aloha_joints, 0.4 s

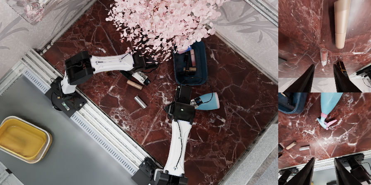R joints 31 93 90 -85 2 48, 253 -162 187, 4 -1 -100, -30 -96 0, 50. L joints -33 112 83 -70 -12 53, 290 155 60, -2 26 -97, -100 -5 0, 47. Camera 83 -92 1336, 12 10 -99, 67 -74 1
[-0.577, 1.959, 1.445, -1.215, -0.203, 0.921, 0.50, 0.541, 1.631, 1.564, -1.478, 0.034, 0.831, 0.54]

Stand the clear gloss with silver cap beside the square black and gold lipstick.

[-0.564, 1.982, 1.387, -1.099, -0.206, 0.934, 0.50, 0.541, 1.631, 1.564, -1.478, 0.034, 0.831, 0.54]
